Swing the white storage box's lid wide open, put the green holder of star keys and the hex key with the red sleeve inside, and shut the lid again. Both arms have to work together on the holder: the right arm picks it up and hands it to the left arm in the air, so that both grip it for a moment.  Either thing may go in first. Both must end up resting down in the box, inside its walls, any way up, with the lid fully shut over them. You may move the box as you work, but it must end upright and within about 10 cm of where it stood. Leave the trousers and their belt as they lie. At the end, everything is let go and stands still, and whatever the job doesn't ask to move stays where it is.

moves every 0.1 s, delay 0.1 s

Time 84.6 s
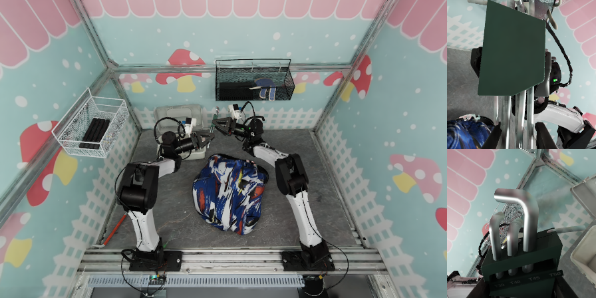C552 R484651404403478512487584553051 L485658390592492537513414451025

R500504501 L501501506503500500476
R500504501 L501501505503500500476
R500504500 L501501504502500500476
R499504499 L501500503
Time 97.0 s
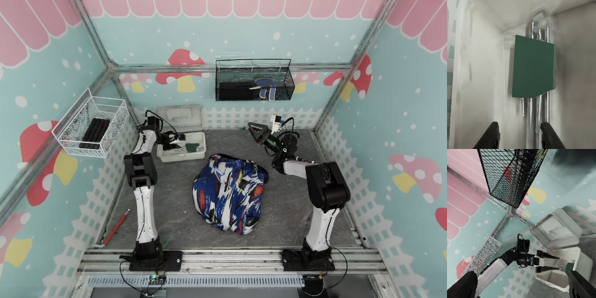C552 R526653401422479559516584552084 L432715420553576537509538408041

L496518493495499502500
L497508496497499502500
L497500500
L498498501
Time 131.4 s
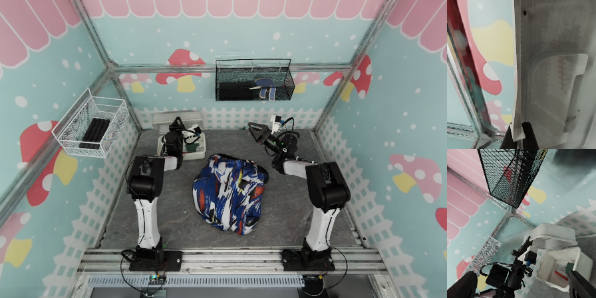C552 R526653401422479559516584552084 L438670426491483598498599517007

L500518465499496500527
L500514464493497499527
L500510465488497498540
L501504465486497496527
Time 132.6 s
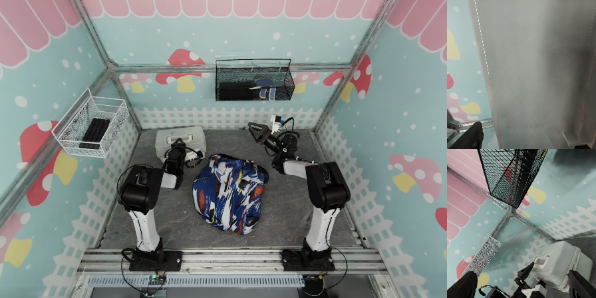C552 R526653401422479559516584552084 L439695404489520597499598480072

L501499492501498496500
L502497494503498497500
L503496489502498497500
L503496484502498497500
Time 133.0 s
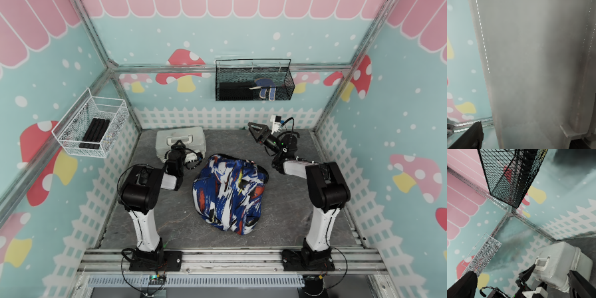C552 R526653401422479559516584552084 L439696403488520597500598479072

L503494479502499497500
L504493475501499497500
L504489470
L504485470
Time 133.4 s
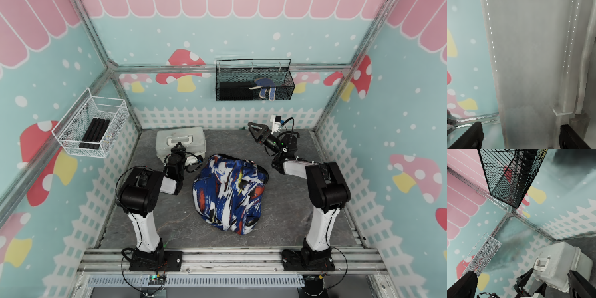C552 R526653401422479559516584552084 L440697397489521597500598479072

L503480472502498497500
L502477478504498497500
L501481484504498497500
L500486485503497497500
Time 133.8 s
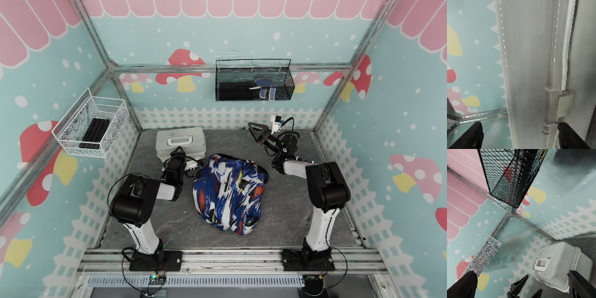C552 R526653401422479559516584552084 L442693390490521597500598479072

L500487486502497497500
L501486486502498497500
L501484487503498497500
L500486487503498497500
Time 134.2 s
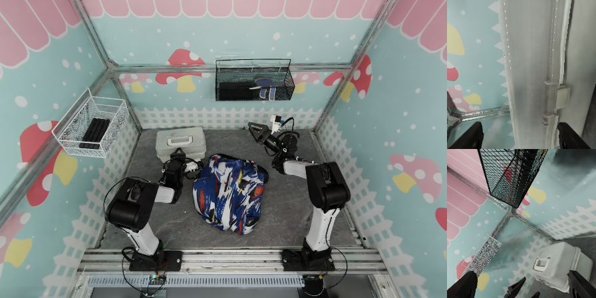C552 R526653401422479559516584552084 L442692387489521597499598479072

L500488486502498497500
L500488488502498497500
L500488491503498497500
L500489494503498497500
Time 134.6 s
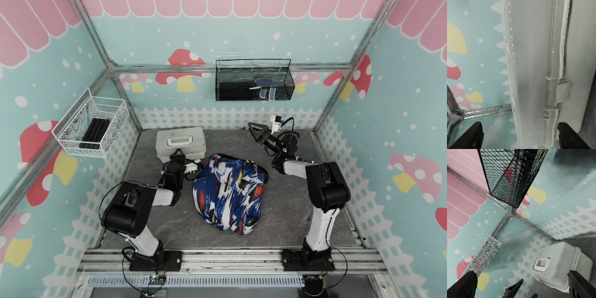C552 R526653401422479559516584552084 L442691385489521597499598479072

L499492494503498497500
L499491494503498497500
L500491495503498497500
L500490496503498497500
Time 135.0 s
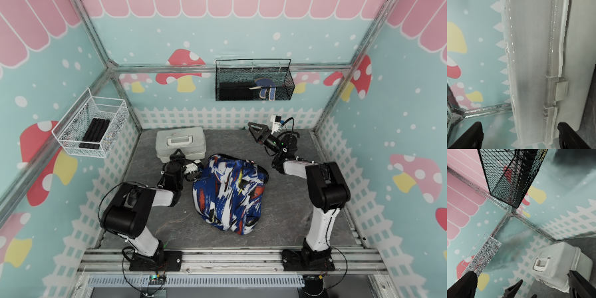C552 R526653401422479559516584552084 L442691384488521597500598479072

L500492498503499498500
L499497499
hold
hold
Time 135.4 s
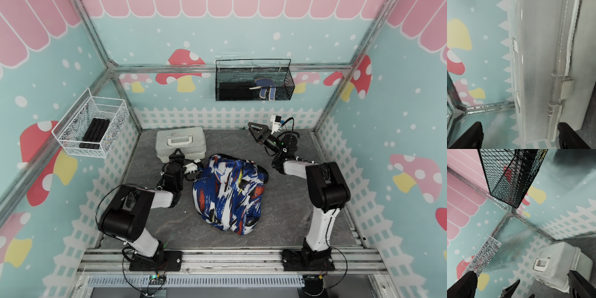C552 R526653401422479559516584552084 L442689383488519597502598481072

hold
hold
hold
hold
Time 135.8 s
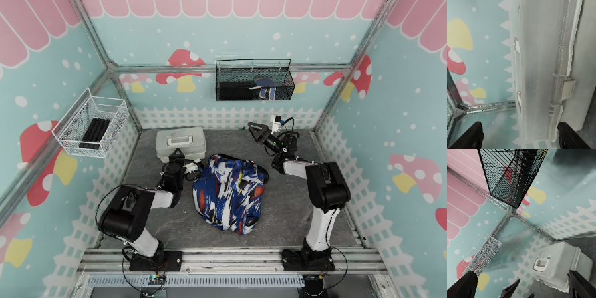C552 R526653401422479559516584552084 L442688383488518598502598482072

hold
hold
hold
hold
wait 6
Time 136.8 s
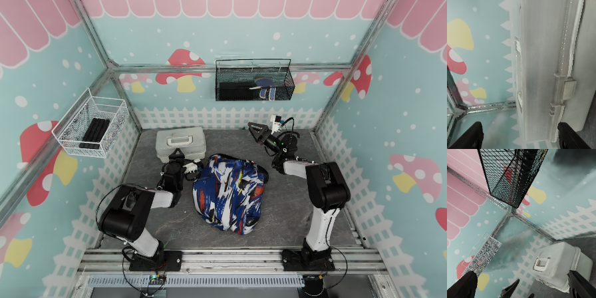C552 R526653401422479559516584552084 L442688383488518598502598482072

hold
hold
hold
hold
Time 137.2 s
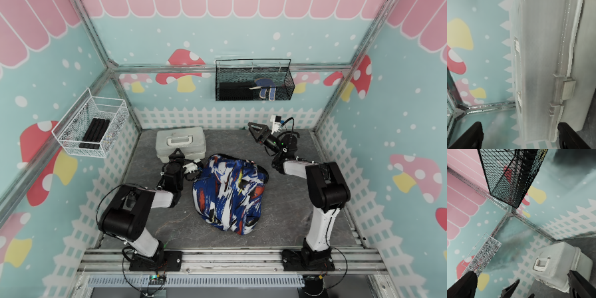C552 R526653401422479559516584552084 L442689383488518598502598482072

done
